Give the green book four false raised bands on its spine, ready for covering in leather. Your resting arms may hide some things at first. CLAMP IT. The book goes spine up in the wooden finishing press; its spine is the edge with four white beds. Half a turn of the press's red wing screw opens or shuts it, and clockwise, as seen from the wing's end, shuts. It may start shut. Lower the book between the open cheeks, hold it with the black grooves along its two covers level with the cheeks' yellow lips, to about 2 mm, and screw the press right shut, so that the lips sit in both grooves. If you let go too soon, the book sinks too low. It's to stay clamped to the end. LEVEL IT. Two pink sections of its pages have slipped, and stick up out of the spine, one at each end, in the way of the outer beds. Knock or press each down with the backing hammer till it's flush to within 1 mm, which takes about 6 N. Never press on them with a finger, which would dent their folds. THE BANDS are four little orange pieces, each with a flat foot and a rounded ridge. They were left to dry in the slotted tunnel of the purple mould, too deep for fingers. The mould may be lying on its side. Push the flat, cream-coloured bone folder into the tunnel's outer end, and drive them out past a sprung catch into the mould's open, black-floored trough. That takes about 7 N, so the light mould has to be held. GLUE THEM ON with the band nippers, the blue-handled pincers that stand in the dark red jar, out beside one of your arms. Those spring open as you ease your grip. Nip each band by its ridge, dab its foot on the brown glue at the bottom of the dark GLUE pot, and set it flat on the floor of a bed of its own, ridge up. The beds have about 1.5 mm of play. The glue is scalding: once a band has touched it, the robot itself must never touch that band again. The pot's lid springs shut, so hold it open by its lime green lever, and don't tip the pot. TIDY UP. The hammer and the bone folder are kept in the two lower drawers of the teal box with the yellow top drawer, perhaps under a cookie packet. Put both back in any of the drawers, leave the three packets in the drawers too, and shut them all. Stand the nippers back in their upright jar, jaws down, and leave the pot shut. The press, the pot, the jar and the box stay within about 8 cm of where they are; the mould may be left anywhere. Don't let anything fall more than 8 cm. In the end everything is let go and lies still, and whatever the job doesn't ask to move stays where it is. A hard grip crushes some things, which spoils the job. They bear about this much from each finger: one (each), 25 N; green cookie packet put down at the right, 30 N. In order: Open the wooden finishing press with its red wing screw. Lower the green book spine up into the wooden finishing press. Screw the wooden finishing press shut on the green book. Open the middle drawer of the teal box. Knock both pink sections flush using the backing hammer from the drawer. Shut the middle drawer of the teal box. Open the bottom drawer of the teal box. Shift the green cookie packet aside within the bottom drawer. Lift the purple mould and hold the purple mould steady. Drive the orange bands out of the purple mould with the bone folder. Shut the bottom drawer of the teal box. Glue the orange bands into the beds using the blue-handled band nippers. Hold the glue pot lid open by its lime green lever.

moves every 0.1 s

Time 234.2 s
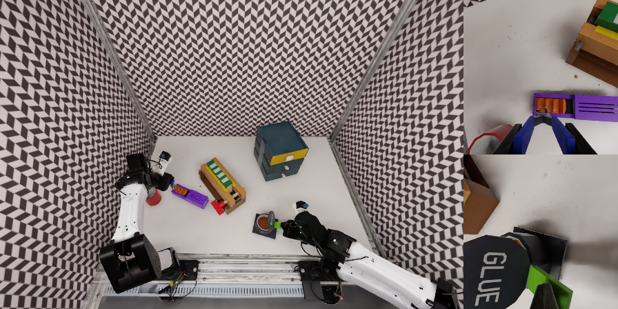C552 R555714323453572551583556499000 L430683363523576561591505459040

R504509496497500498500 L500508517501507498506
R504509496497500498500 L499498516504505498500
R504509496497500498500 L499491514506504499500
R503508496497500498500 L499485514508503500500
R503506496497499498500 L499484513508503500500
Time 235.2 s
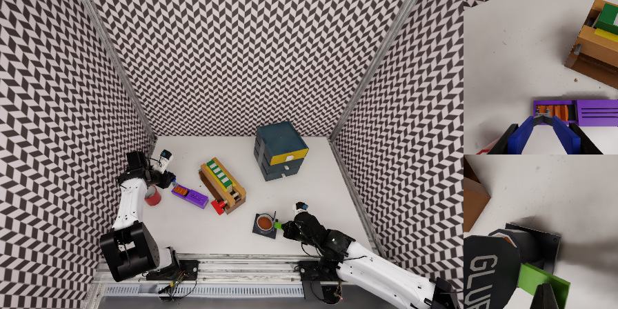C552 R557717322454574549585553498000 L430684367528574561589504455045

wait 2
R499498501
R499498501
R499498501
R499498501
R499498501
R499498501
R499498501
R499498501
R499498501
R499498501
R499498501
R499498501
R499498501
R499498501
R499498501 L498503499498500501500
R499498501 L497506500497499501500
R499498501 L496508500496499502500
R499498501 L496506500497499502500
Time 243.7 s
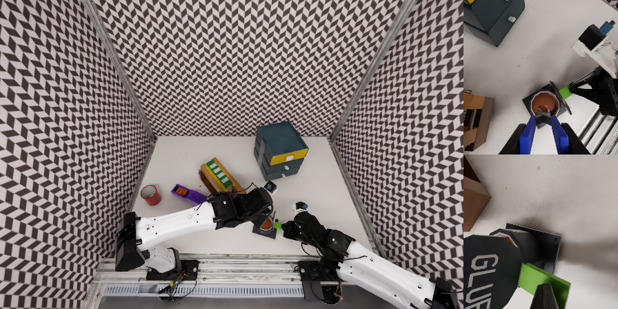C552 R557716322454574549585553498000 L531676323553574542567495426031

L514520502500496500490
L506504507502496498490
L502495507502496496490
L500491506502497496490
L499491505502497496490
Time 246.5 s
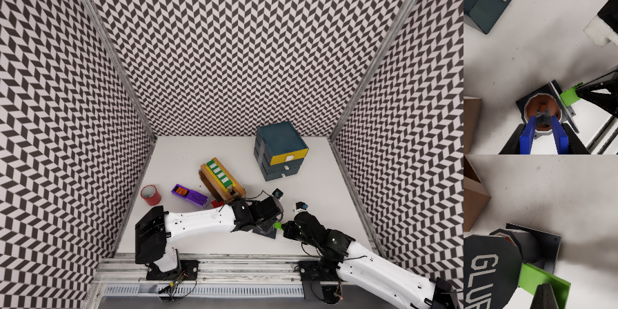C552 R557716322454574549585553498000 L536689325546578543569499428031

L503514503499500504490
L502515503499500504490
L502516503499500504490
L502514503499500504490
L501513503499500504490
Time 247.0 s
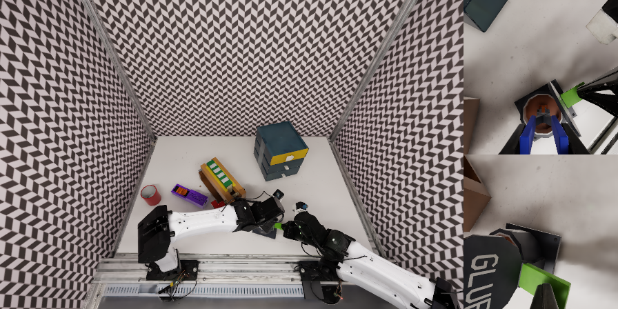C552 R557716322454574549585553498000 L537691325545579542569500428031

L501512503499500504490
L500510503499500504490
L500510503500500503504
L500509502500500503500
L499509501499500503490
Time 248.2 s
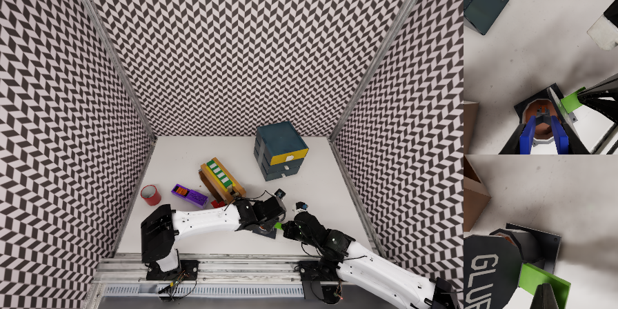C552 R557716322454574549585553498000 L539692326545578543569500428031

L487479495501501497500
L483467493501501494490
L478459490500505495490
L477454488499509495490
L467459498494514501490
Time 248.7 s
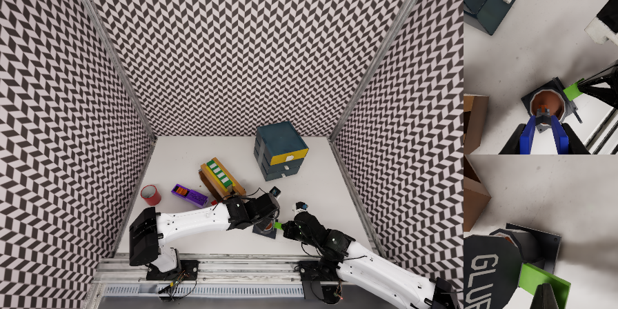C552 R557716322454574549585553498000 L532685325546579541567500425031

L453468506490518509504
L448459521488515507500
L448448526488514503490
L454437528489513498490
L460435528491512496490
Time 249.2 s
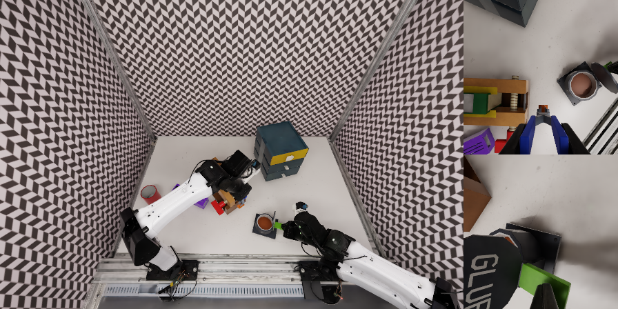C552 R557716322454574549585553498000 L511667344541586529563496422031

L472441533495514492490
L482444537500516488504
L474467542500511488500
L464487544499506490490
L467510531495503494490
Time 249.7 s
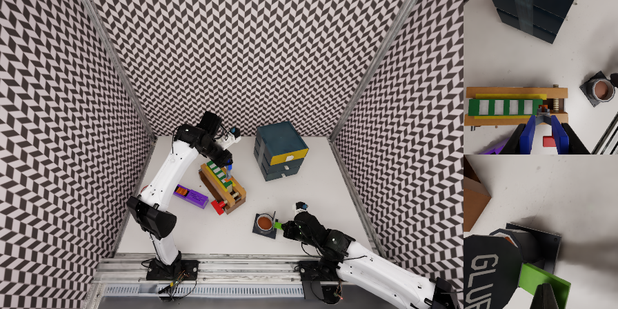C552 R557716322454574549585553498000 L494657368547584526562490422031

L479519521493502495490
L499515508494504495490
L511510501495506495490
L513502497497505495490
L511495495499504494504
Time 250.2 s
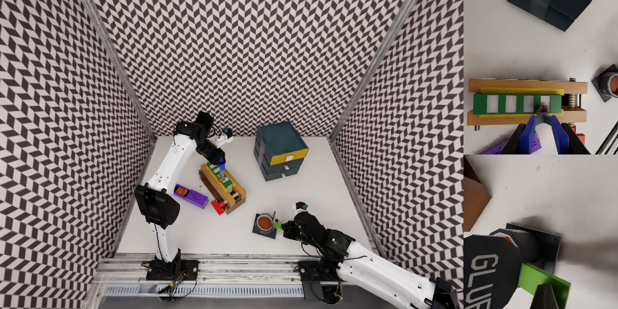C552 R557716322454574549585553498000 L489666375546587518562484423031

L510490494501503494490
L510490494501503494493
L511490494501503494493
L510490494501503494493
L508491495501502495490
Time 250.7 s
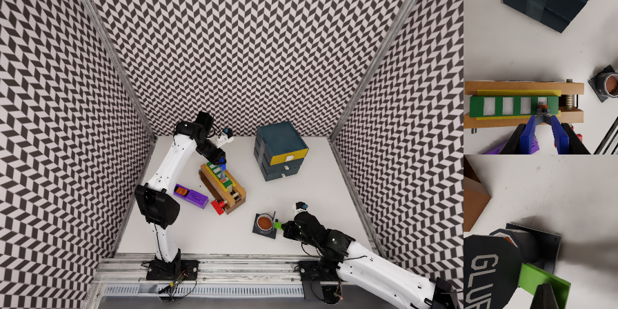C552 R557716322454574549585553498000 L490666374548586517560481423031

L506492497501502496490
L504492498502501498490
L503492499
L501493499
L501493500
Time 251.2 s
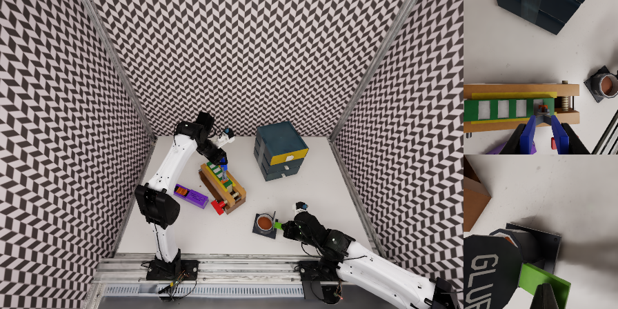C552 R557716322454574549585553498000 L491665373550585516559480422031

L500493500
L500494500
L499495500
L499496501
L499498501
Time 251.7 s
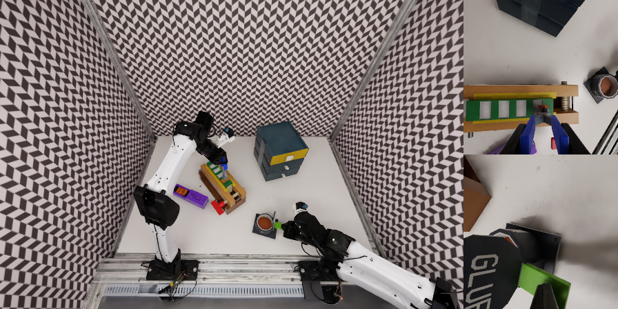C552 R557716322454574549585553498000 L492664373551584517559481421031

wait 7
L499505501499499501490
L499508502498499501490
L500511503497499501490
L500513504496499501504
L500516505495499502490
L500519506495499502493
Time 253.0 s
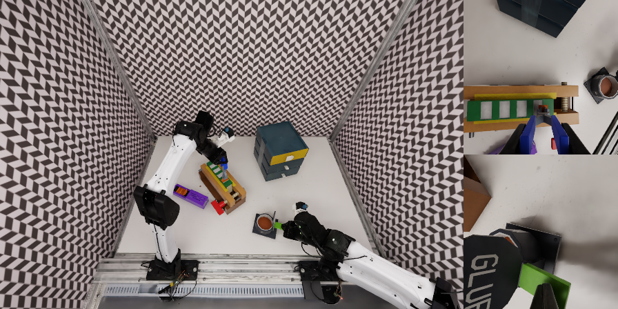C552 R557716322454574549585553498000 L492664373551584518559481421031

L500519506495499502493
L500518506495499502493
L500516505495499502490
L500516505495499502490
L500515505496499501490
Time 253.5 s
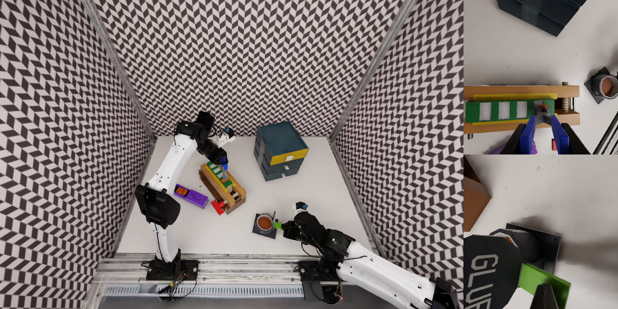C552 R557716322454574549585553498000 L492665374551585516559480422031

L499514504496499501490
L499512503496499501490
L500509502497500501490
L500506500
L500505500
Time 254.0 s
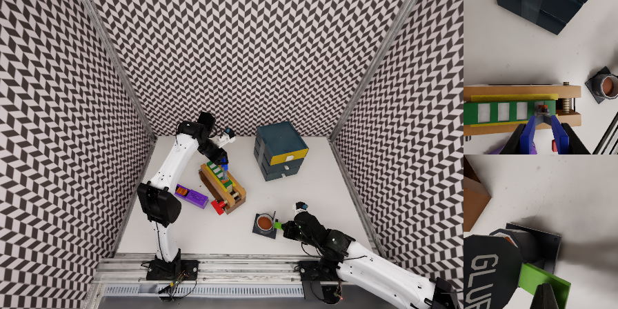C552 R557716322454574549585553498000 L492667375550585515559479422031

L500505500498500501504
L500505500498500501490
L500505500499500501493
L500505500499500501493
L500505500499500500493
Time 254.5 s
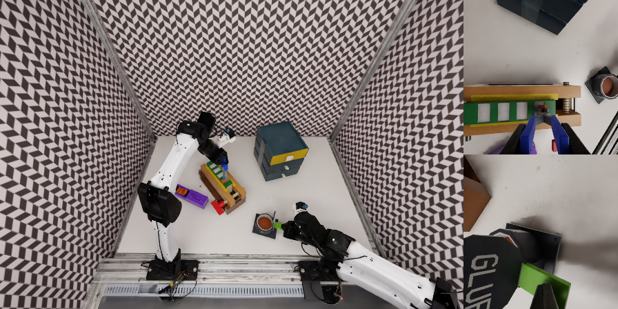C552 R557716322454574549585553498000 L492667375550585515559479422031

L498502513505499501490
L497500525511498502490
L496498532515498503490
L494495535517497504490
L494494533516498503490
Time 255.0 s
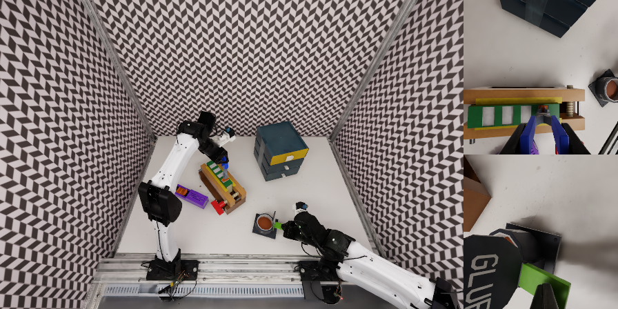C552 R557716322454574549585553498000 L492667377550585517560481422031

L493494534517498503490
L494494534517498503490
L494494534517498503490
L494495532515498503490
L494496529514498503490
L495497523511498502490
L496498518508499501490
L497499515507499501490
L498499512506499501490
L499500509504499500490
L500500507503500500490
L500500504502500500490
L500501504
L500501502501500500490
L501502500
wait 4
L500502501
L500502501
hold
L500502501
L500501500
L499500500500500500490
hold
hold
L500500499500500500514
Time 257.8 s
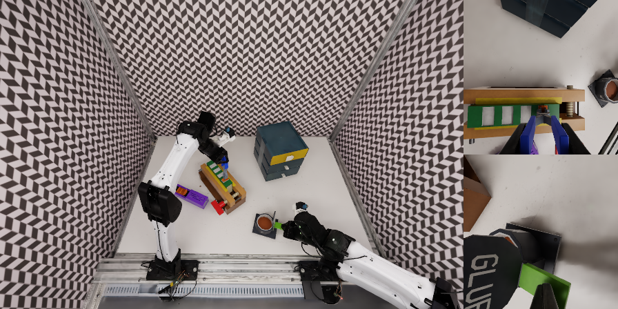C552 R557716322454574549585553498000 L492667377550585517560480423032

L500500499500500500512
L500499499500500500508
L500495499
L500494498
L500494498
L499494499
L499494499
L499487497504500499500
L499480495506500498500
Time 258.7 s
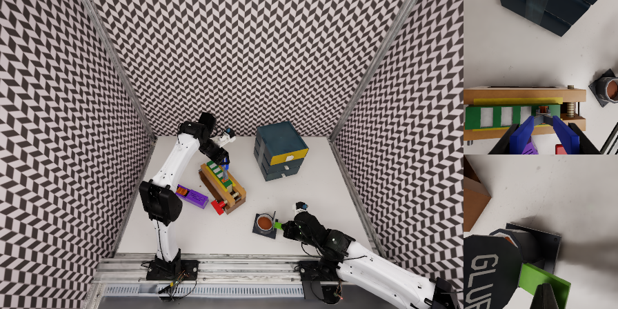C552 R557716322454574549585553498000 L492668377550585516560480423043

L496471490508501498494
L494464485510502498494
L491451494517502496492
L489441505523502495494
L478454509524499496500
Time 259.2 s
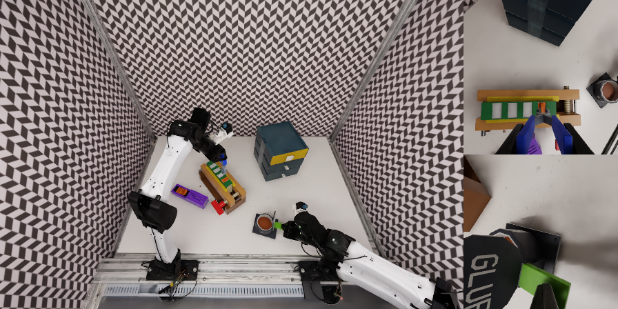C552 R557716322454574549585553498000 L490655374553580528559489420035

L467468510523497497500
L449491502520493500500
L440503500519490501500
L431513499518487502500
L427515501519485502500
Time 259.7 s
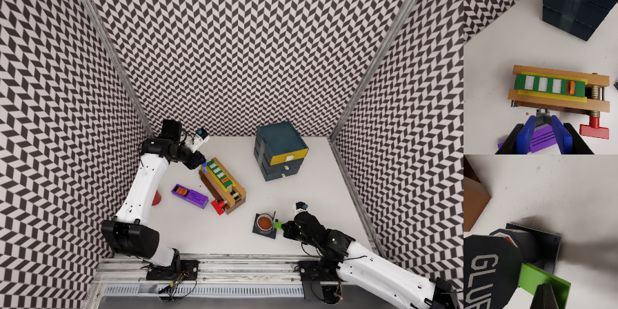C552 R557716322454574549585553498000 L466659370545575547571501430035

L426521502518483503500
L429526501516483504500
L437531497512484503500
L442534494508485502500
L460532500503490501505
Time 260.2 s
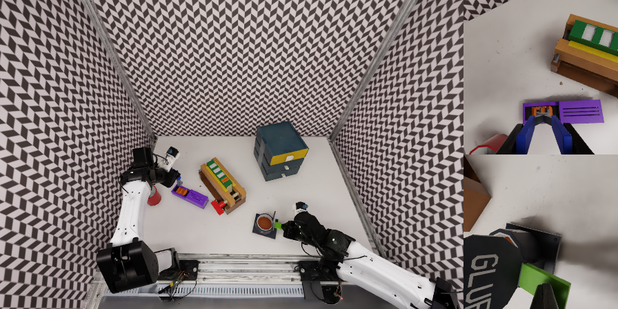C552 R557716322454574549585553498000 L437677363526575561588506454036

L476529507500495499505
L491521513499500498508
L496522514497502498505
L498514511
L499505508
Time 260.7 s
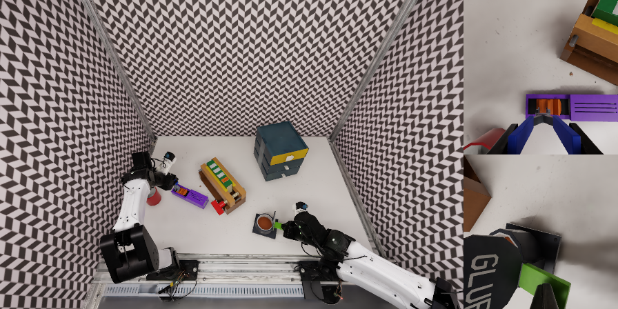C552 R557716322454574549585553498000 L433687365526579556590502457045

L500498506504502499500
L500497506504502499500
L500497505504502499500
L501498505503502499500
L501499504503501499500
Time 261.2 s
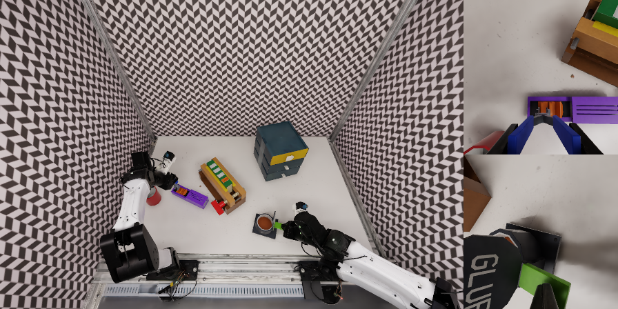C552 R557716322454574549585553498000 L432686366526577558590503456045

L501499503
hold
hold
hold
hold
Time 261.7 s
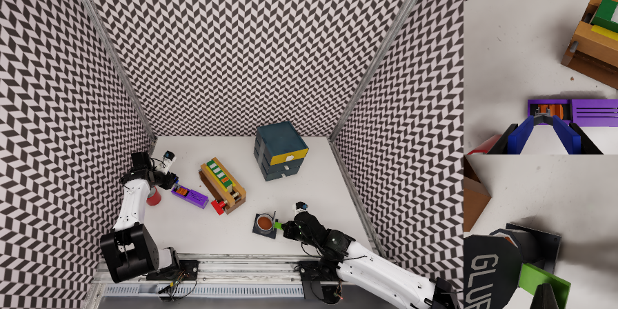C552 R557716322454574549585553498000 L433686366527576559589503455045

hold
L499504500498500500500
L499507502
L499510503496500500500
L498512504496500500500
L498511504496500500500
L498509505497500500500
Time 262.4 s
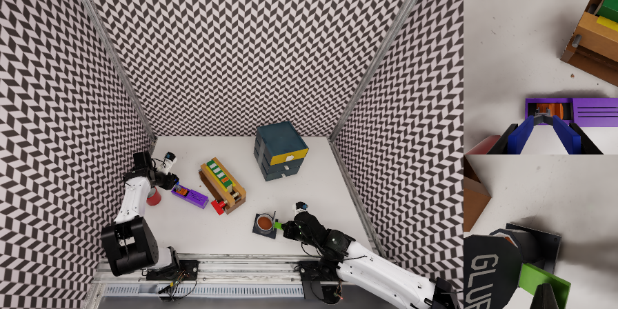C552 R557716322454574549585553498000 L432690367528579555589499455045

L498504504
L498501504
L499498503
L499497503
L499497503
L499497503
L499497503500500501478
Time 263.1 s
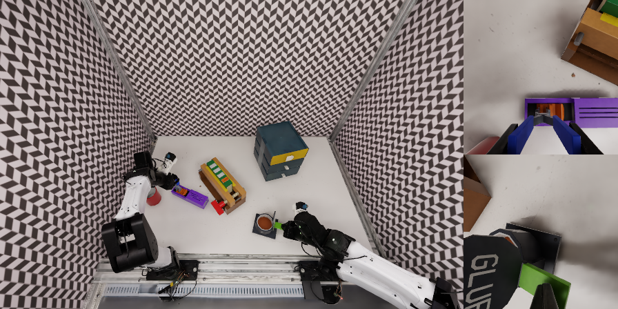C552 R557716322454574549585553498000 L432692368529579554589498455041

L499497502500500501478
L499498501500500501488
L500500499500500501493
L499500499500500501493
L499501499499500501493
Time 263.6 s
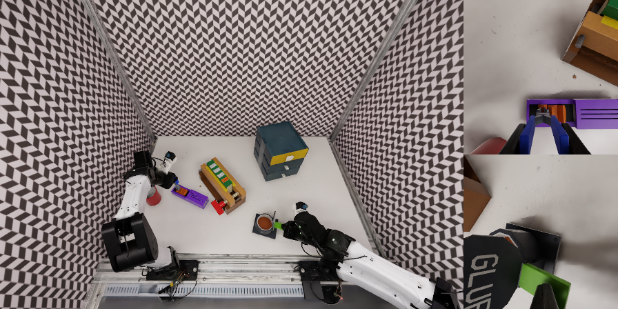C552 R557716322454574549585553498000 L432691368528579554589499455031

hold
hold
L501496497500500500490
L501492495501500500490
L503485484500497500490
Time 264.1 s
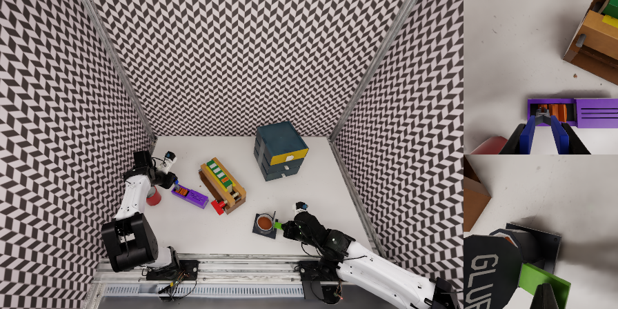C552 R557716322454574549585553498000 L432691368528579554589499455031

L504479474499495500490
L514465466497493500490
L523458463495492500490
L536447469497493499490
L544440474500494499490
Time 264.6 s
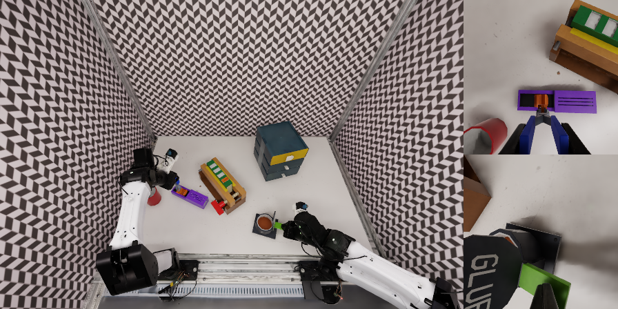C552 R557716322454574549585553498000 L440673359524579556591503458031

L554447476502497498490
L560456477503499497490
L568476473501502496490
L571487472500504495490
L574493472500505495490
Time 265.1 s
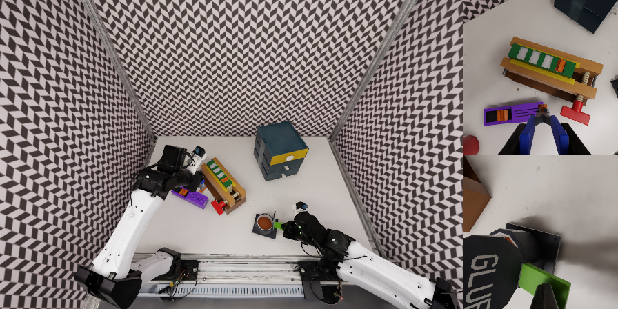C552 R557716322454574549585553498000 L472659348535576555583502444031

L574492474501506494490
L578488478503505492490
L582483485505504489490
L585486490506501486490
L586490491506498483490
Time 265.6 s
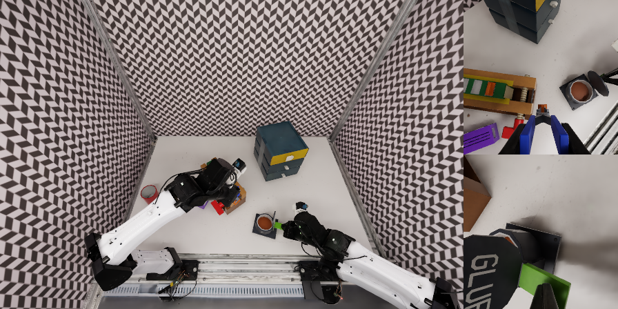C552 R557716322454574549585553498000 L506658335550573546570498428031

L577508487504496485490
L571523483502496487490
L554540482500496494490
L542550484498497500490
L527541494498496502490
